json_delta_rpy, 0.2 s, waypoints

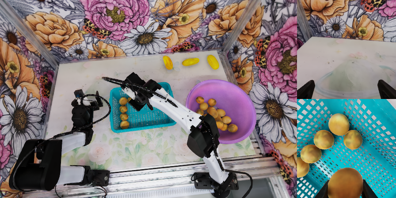R 355 79 104, 18 28 -94, 80 -60 -2, 44. L 392 340 116, 95 22 -23, 23 -97 1, 93. Camera 45 4 822, 42 2 -91, 2 -100 -1

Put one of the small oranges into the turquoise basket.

{"right": {"position": {"x": 11.6, "y": 18.0, "z": 13.8}, "rotation": {"roll": 3.4, "pitch": -3.3, "yaw": -0.7}, "grip": 0.42}}
